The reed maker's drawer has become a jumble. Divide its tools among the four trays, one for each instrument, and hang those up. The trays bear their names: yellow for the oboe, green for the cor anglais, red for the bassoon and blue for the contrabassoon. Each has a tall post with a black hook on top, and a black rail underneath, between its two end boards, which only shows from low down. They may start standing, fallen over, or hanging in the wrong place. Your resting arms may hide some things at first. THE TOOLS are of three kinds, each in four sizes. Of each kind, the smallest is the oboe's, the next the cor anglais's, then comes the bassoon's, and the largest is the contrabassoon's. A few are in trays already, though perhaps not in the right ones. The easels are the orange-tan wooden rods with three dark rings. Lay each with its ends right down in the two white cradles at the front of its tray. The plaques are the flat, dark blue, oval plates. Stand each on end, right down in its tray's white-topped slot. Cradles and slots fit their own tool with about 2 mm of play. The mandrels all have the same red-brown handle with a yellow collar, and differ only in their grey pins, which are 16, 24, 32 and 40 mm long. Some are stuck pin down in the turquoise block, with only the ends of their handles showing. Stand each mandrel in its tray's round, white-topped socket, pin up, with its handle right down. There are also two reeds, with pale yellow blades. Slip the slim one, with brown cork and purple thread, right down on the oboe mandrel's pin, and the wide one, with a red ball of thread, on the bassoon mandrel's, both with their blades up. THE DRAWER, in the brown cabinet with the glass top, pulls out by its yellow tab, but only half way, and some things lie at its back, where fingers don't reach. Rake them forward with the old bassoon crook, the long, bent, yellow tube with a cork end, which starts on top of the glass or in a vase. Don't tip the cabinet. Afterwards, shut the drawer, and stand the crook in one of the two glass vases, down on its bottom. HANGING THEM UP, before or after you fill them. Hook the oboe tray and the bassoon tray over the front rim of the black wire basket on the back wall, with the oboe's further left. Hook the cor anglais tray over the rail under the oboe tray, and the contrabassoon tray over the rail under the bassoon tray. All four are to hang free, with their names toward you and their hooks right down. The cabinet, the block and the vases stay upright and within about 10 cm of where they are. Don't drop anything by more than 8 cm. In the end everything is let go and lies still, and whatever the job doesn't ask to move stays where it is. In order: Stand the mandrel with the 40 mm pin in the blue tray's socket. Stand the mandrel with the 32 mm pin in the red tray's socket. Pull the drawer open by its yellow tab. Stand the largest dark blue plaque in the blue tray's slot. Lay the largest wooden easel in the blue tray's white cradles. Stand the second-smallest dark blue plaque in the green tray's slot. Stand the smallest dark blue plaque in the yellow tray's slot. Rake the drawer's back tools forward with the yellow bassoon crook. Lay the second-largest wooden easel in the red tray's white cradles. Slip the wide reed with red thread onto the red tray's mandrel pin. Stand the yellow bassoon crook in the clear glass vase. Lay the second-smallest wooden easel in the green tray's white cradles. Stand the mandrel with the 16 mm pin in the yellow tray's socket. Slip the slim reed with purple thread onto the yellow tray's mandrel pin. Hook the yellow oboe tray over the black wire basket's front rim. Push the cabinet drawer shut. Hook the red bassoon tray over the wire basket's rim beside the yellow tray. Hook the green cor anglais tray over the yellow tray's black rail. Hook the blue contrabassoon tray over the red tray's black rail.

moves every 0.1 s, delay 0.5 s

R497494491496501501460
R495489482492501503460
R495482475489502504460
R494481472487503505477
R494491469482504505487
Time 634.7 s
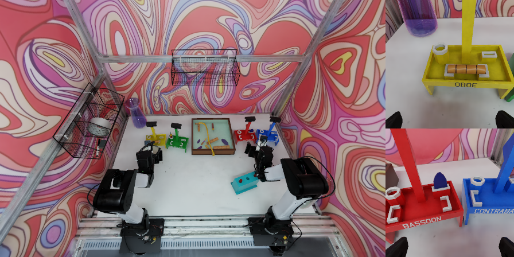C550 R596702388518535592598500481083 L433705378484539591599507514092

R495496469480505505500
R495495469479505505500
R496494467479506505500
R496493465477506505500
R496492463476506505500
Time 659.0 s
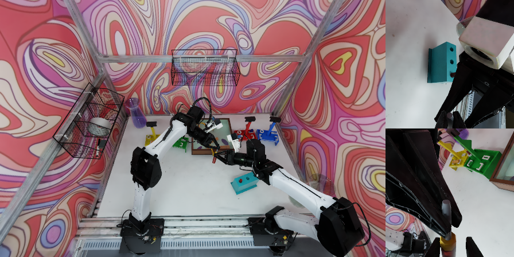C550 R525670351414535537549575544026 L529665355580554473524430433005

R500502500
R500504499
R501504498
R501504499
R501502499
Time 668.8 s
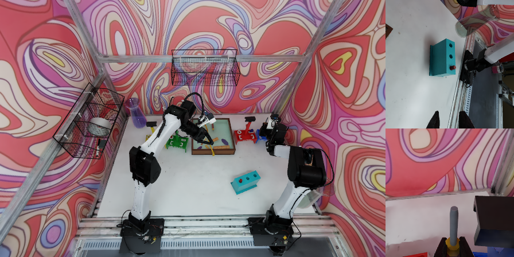C550 R612687416510531594599502488013 L521659358580554473524430432017

hold
R500503501
R500507501500499499500
R500510501
R500509501
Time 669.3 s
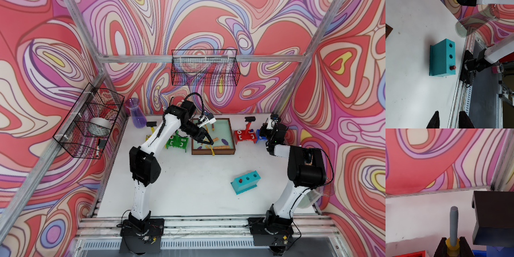C550 R613688416511533594599502488013 L521659358580554473524430432017

R499504501
R498501500503499500500
R498502500
R498502499502498496500
R498503499501497493500
R498503498501497493500
R498503498501498495500
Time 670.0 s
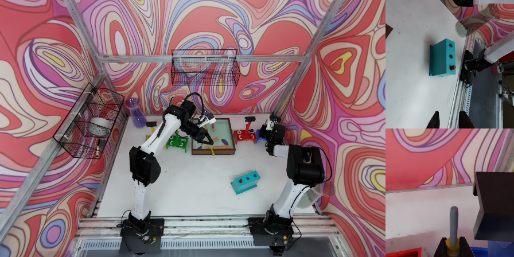C550 R613692417511534593599501488013 L521659358580554473524430432017

R499504498501500502500
R499505498501502508500
R499505498501502508500
R499505499501501507500
R499505499501500500500
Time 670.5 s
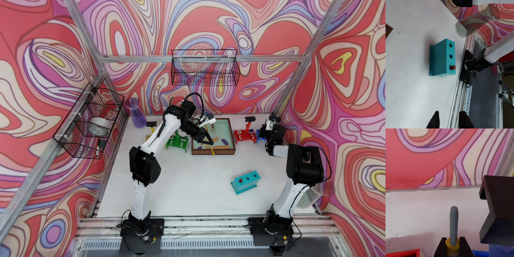C550 R613691417511533594599496490013 L521659358580554473524430432017

R499505499500498495500
R499505499501498495500
R499505498502499497500
R500506498503500499500
R500507497504501501500
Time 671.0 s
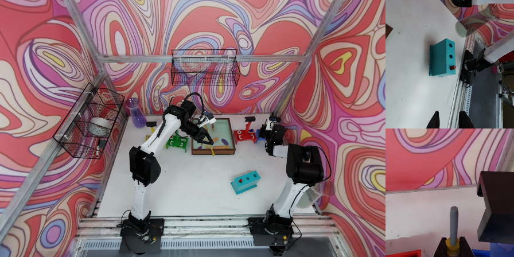C550 R613692417510533594599500489013 L521659358580554473524430432017

R500507496
R499507495
R499508495
R500508495
R500508496
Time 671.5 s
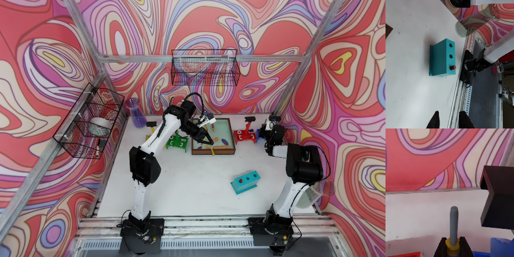C550 R613692418510529595599498490013 L521659358580554473524430432017

R500507497
R500507498
R500507498
R500507498
R500507498
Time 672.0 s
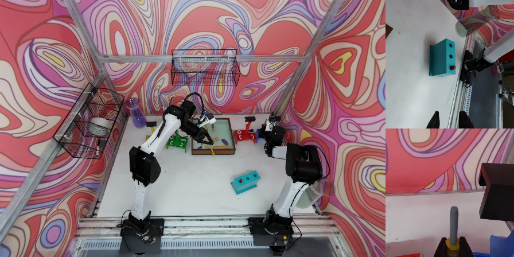C550 R613692418510527596599498490013 L521659358580554473524430432017

R500507498
R500506499
R500506499
R500506499
R500506499
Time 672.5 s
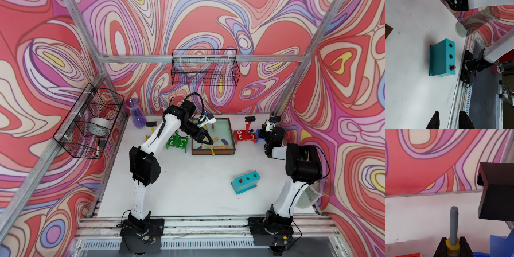C550 R613692417510526596599499490013 L521659358580554473524430432017

R500506499
R500506499
R500506499
R500505499
R500496500
R500495500
R500495500
R500495500
R500495500
R500496500
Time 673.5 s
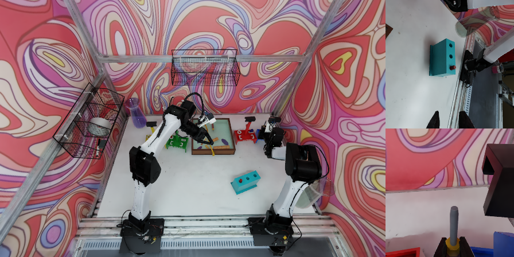C550 R613694417510529595599499489013 L521659358580554473524430432017

R500496500
R500496500
R500496500
R500496500
R500497499504500499500
R499497499508501499500
R500498498512501498500
R500499498515501498500
R501501500513500499500
R500502502510500499500
R500501503508500499500
R500502503506500500500
R500500503506499500500
R500500502504499500500
